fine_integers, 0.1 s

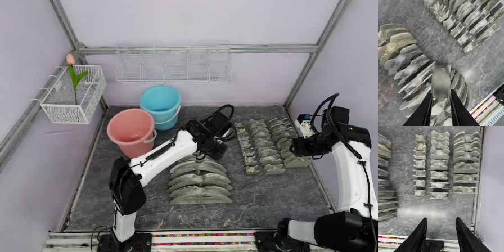R 276 -366 239, 42 4 -90, 8 -100 -1, 48. L 292 -55 198, 31 -33 -89, -63 -77 7, 30. Camera -122 62 864, 64 -1 -77, -1 -100 0
27563,-36622,23860,-30408,-1210,-6806,4813,29186,-5513,19789,27046,-9356,6097,2993

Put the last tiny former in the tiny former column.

27773,-36635,23840,-30417,-1186,-6812,4880,28552,-10260,21811,24818,-11254,7002,0
